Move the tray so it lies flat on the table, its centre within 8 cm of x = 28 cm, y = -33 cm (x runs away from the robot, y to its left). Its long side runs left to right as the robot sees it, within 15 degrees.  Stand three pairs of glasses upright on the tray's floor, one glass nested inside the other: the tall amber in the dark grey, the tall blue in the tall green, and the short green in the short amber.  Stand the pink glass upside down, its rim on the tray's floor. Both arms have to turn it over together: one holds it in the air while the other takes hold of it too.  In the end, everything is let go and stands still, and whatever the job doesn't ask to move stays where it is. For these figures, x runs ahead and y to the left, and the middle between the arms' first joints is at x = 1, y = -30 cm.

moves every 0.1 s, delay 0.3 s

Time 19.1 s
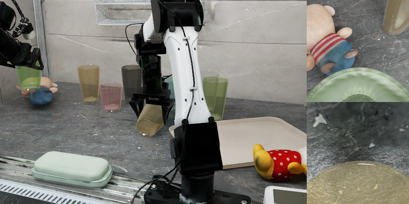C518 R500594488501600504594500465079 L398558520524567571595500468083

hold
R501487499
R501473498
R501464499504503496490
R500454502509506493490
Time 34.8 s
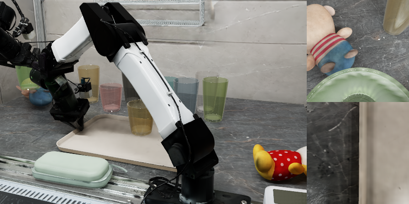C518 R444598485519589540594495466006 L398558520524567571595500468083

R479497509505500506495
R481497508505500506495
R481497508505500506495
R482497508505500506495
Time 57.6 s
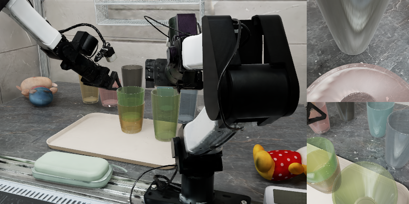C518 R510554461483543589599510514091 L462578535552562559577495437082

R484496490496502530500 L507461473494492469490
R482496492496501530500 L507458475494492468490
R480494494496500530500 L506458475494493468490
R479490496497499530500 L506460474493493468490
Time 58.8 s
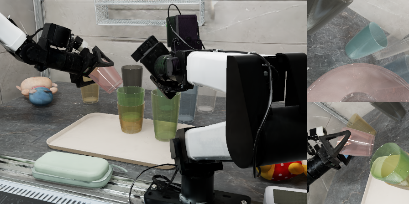C518 R496544455458520588559580510091 L461559508573536559562429466082

R480489511496494529500 L500466473488498469490
R480488511496493529500 L499465474488499469490
R485489507498494522500 L499471483492498476490
R487488506499494520500 L499472485492499478490
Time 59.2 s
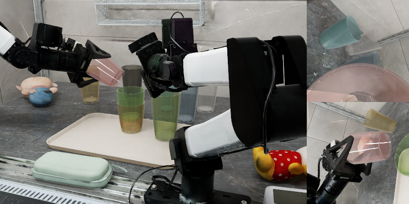C518 R490542458451512586535593507091 L462553498579525556543413476082

R488489506499494519500 L498473486492499479490
R488492507498494518500 L498475483492500480490
R491495505499495513500 L498478487495500483490
R495497501500496508500 L498479490496500485490
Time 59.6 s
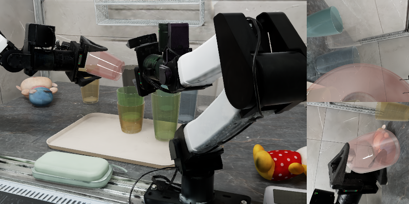C518 R486541461446504584513599504091 L463549492583516554527404487082

R497497498501497504500 L497481492497499486490
R498496498501498502500 L497482490497500486490
L497481490497500486490
L497481490497500486490
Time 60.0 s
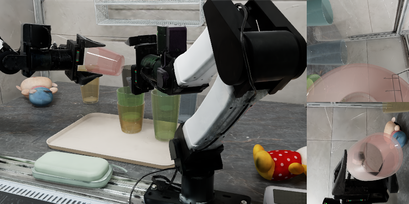C518 R484540463443500582501600501091 L463546488584511553516401494082

L497481490497500487490
L497482492498500488490
L497484495499500490490
L497486497500500491490
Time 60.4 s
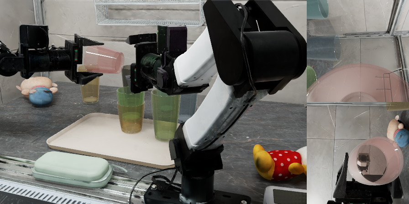C518 R483539463442498581500600502091 L463545485585507552509400498082

L497487498501500492490
L497488498501500493490
L497488498501500494490
L498490498501500495490
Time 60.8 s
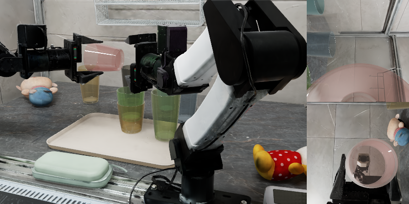C518 R483539463441498581500600502091 L463543484586505551505400501082

L498491498501500496490
L499495499
hold
hold
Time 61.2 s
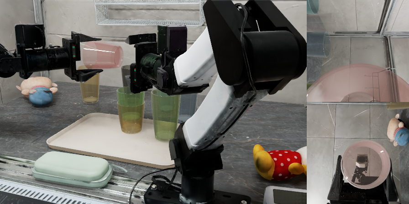C518 R483540463441498581500600502091 L463541484586501552501400500082

hold
hold
hold
hold
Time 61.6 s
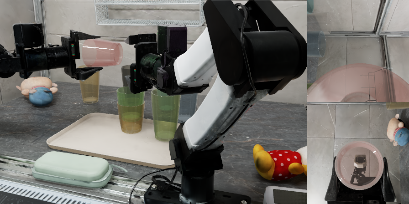C518 R483540463441499581500600502091 L463540483586499552499400500082

hold
R493500509
R485499518
R478495528
R476489531503500501500
R481480528506501502500
R485473523509501503500
R487476520508501503500
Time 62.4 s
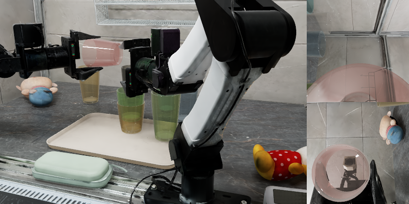C518 R478545468440505580502600495091 L463540483586499552499400500082

R488481517506501502500
R489485515505501502500
R490486513505501502500
R491487512504501502500
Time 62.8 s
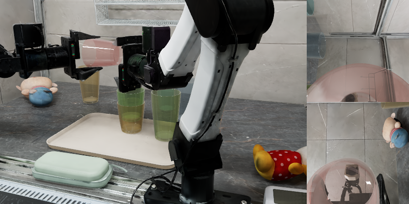C518 R474543475440503580501600498091 L462540484585499552499400500082

R491487511504500501500
R491487511504500501500
R491488511504500501500
R492490508503500501500
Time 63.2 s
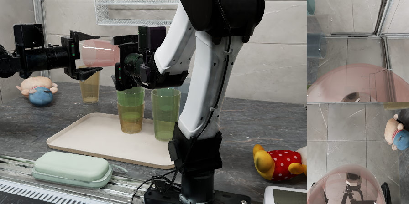C518 R472542478440502580501600499091 L462540484585499552499400500082

R494490505503500501500
R495489504503500501500
R496489504503500501500
R496489504503500501460
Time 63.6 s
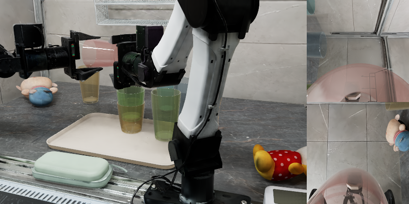C518 R471542480440501580501600499091 L462540484585499552499400500082

R495489504503500501460
R496494503502500500460 L500497500
R497497502501500500460 L501497499
R497497501501500500460 L501497499
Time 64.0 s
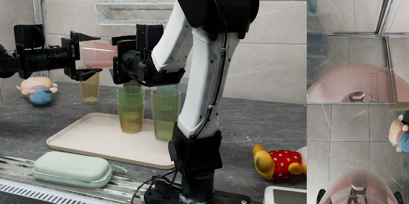C518 R471540480440499580500600501072 L462541484585500552500400500082

R498497500501500500460 L502497498
R498497500 L502498498
R498497500 L502498498
R498498499 L502498497
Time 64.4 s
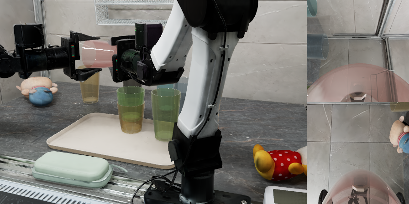C518 R470540481441499581500600501069 L462541484585500553500400500082

R498499499 L502498497
R499499499 L502499497
R499499499 L502499497
L502499497
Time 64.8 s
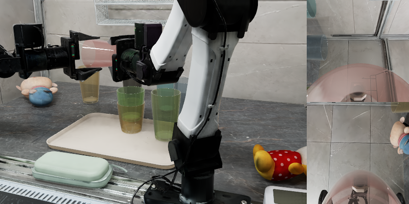C518 R470540481441499581501600502069 L462541484584500553500400500082

L502499497
L502499497
L502499498
L502499498
L502499498
L502499498
L502499498
L502499498
L502499498500501499514
L502499498500501500510
L502499498500501500510
R502500501 L496503509500496501500
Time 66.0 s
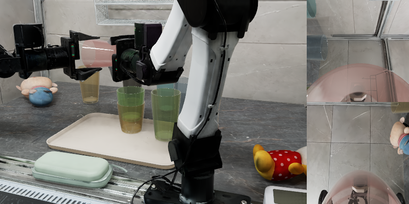C518 R470540481441499581501600502069 L462541484584500554500400500082

R504500502 L492506515500492502500
R504500502 L492506514500492502500
R504500502 L493506511499493502500
R504500502 L494506508500495502500
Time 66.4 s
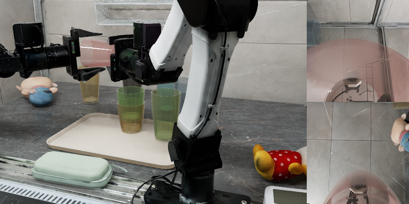C518 R469539480440499580500600502069 L465539480589497546497400499091

R504500501 L484506498500497502500
R503500501 L473506488
R502500501 L463505480501499504500
L461503476502499507500
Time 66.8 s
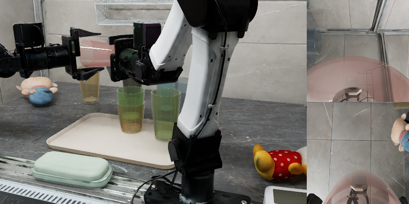C518 R469539480440499580500600502069 L463539482586497551497400500091

R502503501 L466506478503499509500
R501508497498503494490 L471499490506497516500
R500513493498505489490 L476494504509495522500
R499514487499507484490 L488492518511494528500
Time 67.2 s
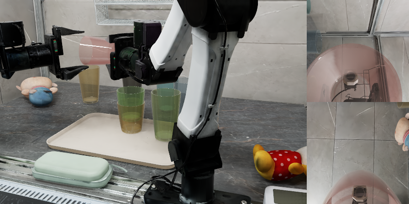C518 R469538480439496579499600504069 L451536477585495552496400497091

R497513481500508480490 L497489527512495530500
R499514484500507482490 L503501520508498526500
R502520485498508480490 L509505520508501525500
R504526486497509477490 L512504522509502525500
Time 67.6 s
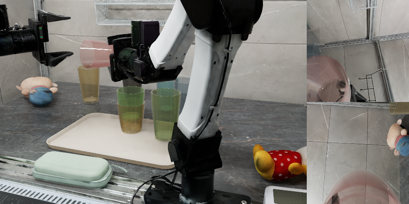C518 R469539479443502582507600503069 L443526480581498559507401487091

R503524486497507480490 L510497520508502519500
R504523485497506479490 L513493523510502518500
R506523485496507477490 L514498524510503520500
R505521486497506480490 L512497522509502517500
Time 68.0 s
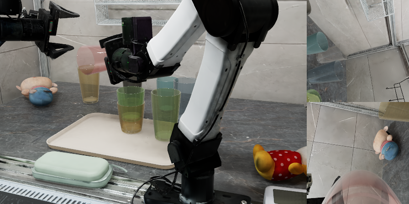C518 R468541474449510586524597503069 L445525490576512564531407480091

R505520485496505479490 L514498525510503518500
R507518486496506478490 L515502526510503520500
R506514488497505480490 L514503524508503518500
R506512488497504480490 L515507525508503519500
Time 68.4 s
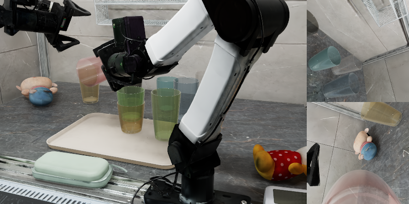C518 R468547470457522587542591498069 L449524500572520566547416474091

R508514488496505478490 L515510526509503520500
R507512488497504481490 L514510523508503517500
R508513487496503480490 L514515525508503518500
R510516487495503479490 L514517526508503520500
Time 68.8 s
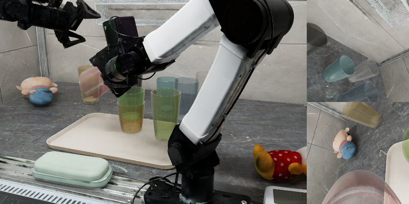C518 R469552467465533588558581493069 L454525510568527568561427468091

R509513488495503481490 L513513524508503517500
R510515488494502480490 L512518525508503519500
R512518488492501478490 L511522525508503520500
R511519489492501480490 L511519523507503518500
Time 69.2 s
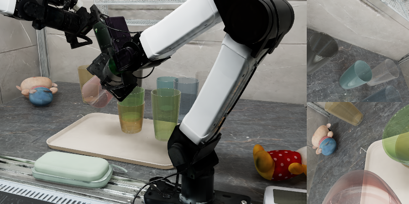C518 R470556463473542587571569489069 L459530519564534569572441462091

R512522489491500479490 L511524523506503519500
R513524488490499478490 L510526523506504520500
R512521489491499480490 L509523521506503518500
R512521489490498479490 L509529521505504519500
